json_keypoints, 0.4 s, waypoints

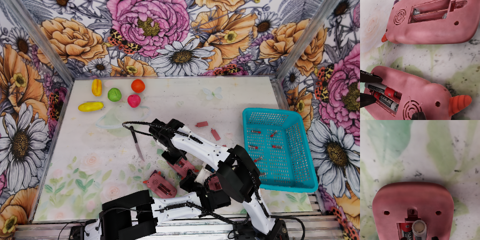R 279 3 39, -6 -7 -100, 74 -67 0, 20. L 221 -49 35, 80 13 -59, -31 -75 -58, 0. Camera 31 6 843, 48 -2 -88, -3 -100 1
{"right": {"points": [286.6, 11.9, 158.7, 264.0, 16.5, 39.2, 293.9, -10.3, 39.3]}, "left": {"points": [125.9, -64.5, 106.0, 218.3, -56.3, 29.2, 224.5, -41.2, 40.9]}}

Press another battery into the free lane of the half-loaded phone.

{"right": {"points": [284.2, 5.9, 161.9, 265.4, 14.5, 42.1, 295.0, -12.2, 42.1]}, "left": {"points": [126.6, -63.3, 93.5, 215.3, -53.2, 12.6, 222.0, -38.5, 24.3]}}
